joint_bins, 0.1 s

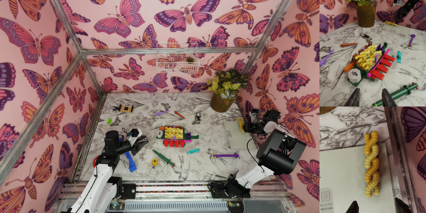R joints -37 98 62 -27 -13 -26, 341 -511 78, 49 -8 -87, -15 -99 1, 44. L joints -5 44 20 -4 53 22, 220 150 179, 47 -84 -28, -87 -49 2, 32. Camera -120 61 885, 63 1 -78, -1 -100 -2

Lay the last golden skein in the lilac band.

130 132 127 132 129 130 118 128 128 128 128 128 128 83
